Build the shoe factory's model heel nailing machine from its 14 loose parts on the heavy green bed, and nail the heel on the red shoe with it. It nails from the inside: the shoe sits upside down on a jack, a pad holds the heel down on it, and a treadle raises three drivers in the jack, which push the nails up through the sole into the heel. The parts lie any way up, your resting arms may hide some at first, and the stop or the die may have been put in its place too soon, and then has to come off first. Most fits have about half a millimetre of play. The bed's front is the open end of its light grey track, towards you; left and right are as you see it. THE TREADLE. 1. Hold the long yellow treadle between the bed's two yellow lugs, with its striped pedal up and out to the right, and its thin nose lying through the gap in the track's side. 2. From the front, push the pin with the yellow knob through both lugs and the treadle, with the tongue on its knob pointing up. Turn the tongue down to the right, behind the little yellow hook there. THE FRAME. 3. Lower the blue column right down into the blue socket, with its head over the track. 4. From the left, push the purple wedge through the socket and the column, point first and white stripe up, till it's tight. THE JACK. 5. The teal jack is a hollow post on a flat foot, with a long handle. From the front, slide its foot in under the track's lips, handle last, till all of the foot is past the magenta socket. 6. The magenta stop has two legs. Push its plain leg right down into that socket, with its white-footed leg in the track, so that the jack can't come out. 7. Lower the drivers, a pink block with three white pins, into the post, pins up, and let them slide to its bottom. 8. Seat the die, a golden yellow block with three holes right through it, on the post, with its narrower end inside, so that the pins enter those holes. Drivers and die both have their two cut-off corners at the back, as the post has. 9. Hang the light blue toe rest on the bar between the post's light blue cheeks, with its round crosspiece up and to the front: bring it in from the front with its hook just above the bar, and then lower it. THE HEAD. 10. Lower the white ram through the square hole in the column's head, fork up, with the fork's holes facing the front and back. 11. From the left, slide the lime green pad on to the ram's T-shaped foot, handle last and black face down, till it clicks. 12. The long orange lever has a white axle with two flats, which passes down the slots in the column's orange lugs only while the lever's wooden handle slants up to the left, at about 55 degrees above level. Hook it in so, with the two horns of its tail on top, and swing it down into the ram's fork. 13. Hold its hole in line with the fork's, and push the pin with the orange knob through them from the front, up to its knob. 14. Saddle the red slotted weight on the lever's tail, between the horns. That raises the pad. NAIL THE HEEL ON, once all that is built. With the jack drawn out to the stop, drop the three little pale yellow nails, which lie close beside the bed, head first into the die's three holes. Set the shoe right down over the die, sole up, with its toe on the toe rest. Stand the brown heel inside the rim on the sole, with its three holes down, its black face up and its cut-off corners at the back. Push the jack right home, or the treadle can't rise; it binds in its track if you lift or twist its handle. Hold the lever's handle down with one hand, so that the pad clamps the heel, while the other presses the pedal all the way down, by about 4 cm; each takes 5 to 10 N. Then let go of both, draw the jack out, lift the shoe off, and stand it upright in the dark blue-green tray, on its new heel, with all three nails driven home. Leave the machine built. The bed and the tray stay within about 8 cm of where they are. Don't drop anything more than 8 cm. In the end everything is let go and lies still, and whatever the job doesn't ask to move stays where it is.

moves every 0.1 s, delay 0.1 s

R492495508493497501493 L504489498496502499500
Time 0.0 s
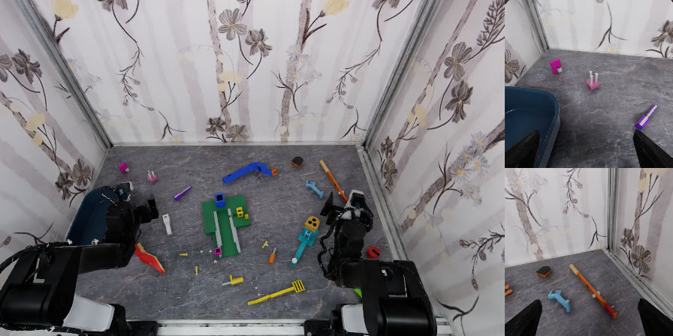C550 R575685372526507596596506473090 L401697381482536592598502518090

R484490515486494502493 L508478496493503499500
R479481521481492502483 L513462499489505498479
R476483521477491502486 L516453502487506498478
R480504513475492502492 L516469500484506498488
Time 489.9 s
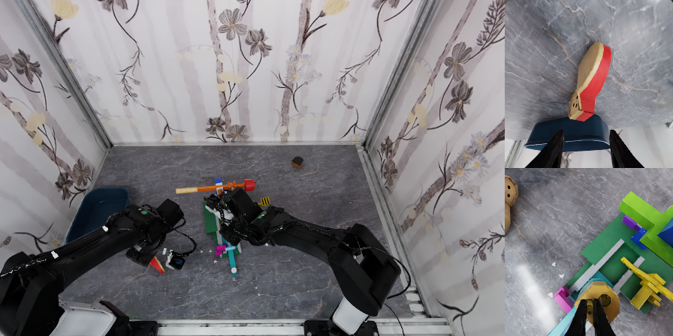C550 R479697353448578535554498584005 L418702338462591516461500408042

R498491505503501502496
R498491505503501502496
R497491505503501503496
R497492505503501503496
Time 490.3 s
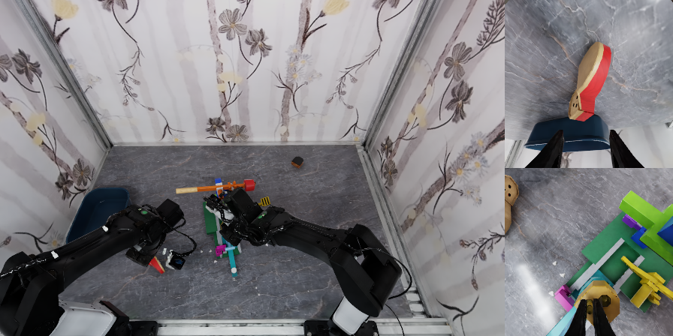C550 R479697353448578535554498584005 L418702338462591516461500408042

R497493505502501502496
R497495505
R497496504
R497496504
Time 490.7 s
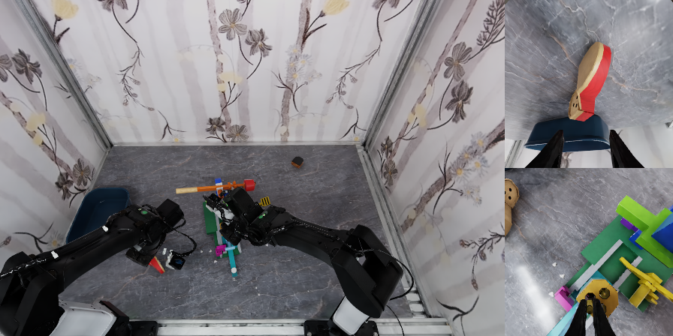C550 R479696353448578536554498584005 L418702338462591516461500408042

R497497503
R497497503
R497499502
R498500502
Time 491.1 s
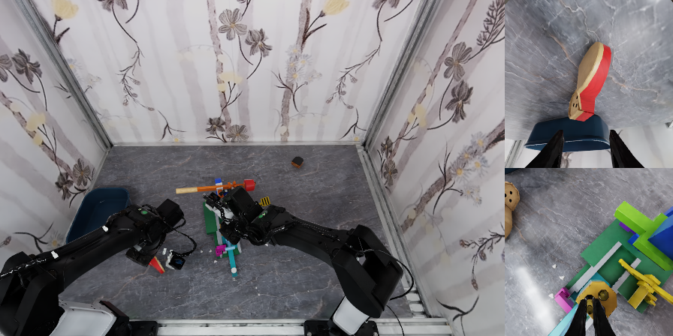C550 R478695354448577536554498584005 L418702338462591516461500408042

hold
hold
hold
R500502500
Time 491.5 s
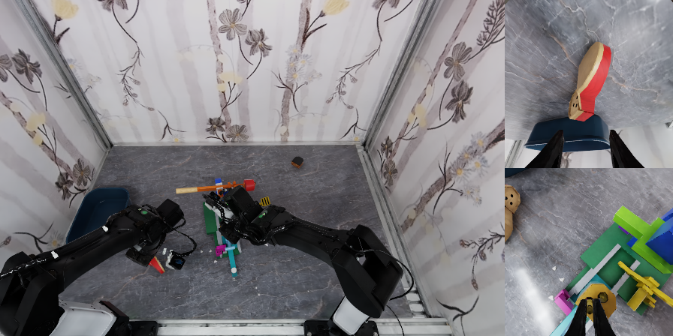C550 R478695354447576537554497584005 L418702338462591516461500408042

R500502499
R500503500
R501504501
R501504502
R500505501
R500505500
R501505500
R501505500
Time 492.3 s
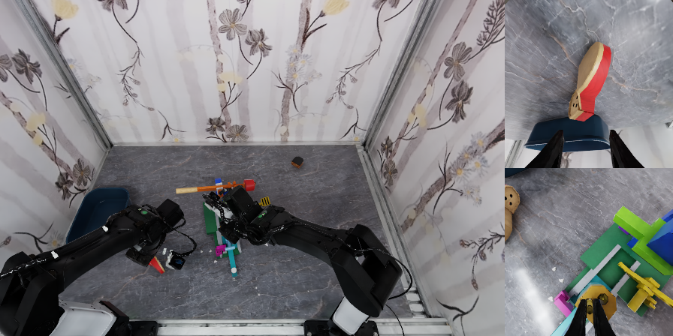C550 R478695355447576537554497584005 L418702338462591516461500408042

R501506499
R501507499
R502507499
R502508498
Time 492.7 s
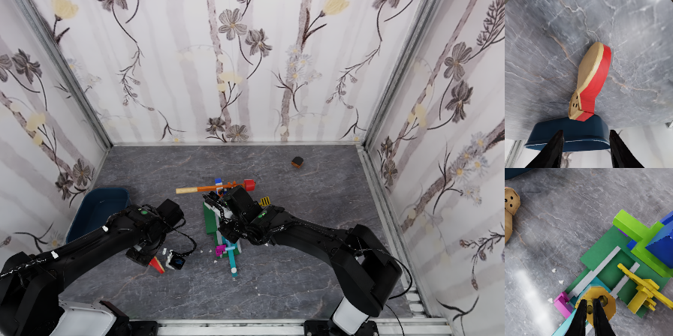C550 R477695355446576537555497584005 L418702338462591516461500408042

R502509498
R502510498
R503510498
R503511497
